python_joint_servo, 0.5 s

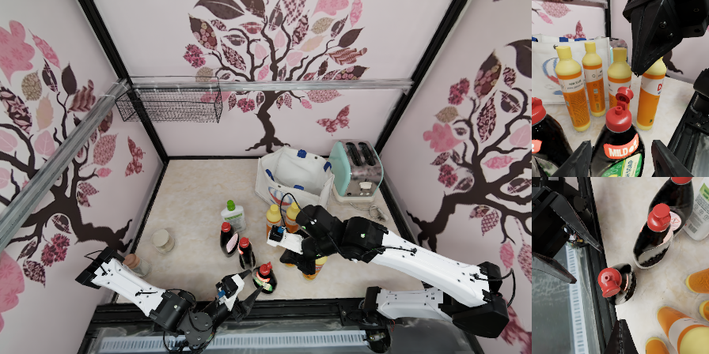R joints 60 70 70 -55 -18 -8, 105 -11 235, 0 63 -77, 96 -21 -17, 0. L joints -115 26 11 0 -65 -14, 61 81 192, 64 -76 -10, -77 -64 1, 51. Camera -107 49 856, 64 -2 -76, -3 -100 0
right.servo_j([1.056, 1.215, 1.219, -0.960, -0.311, -0.146])
right.gripper.move(0.000)
left.servo_j([-2.011, 0.445, 0.201, 0.002, -1.141, -0.239])
left.gripper.move(0.051)

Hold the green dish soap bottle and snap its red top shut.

right.servo_j([1.068, 1.224, 1.200, -0.933, -0.307, -0.136])
left.servo_j([-1.811, 0.547, 0.164, 0.212, -0.937, -0.148])
left.gripper.move(0.052)
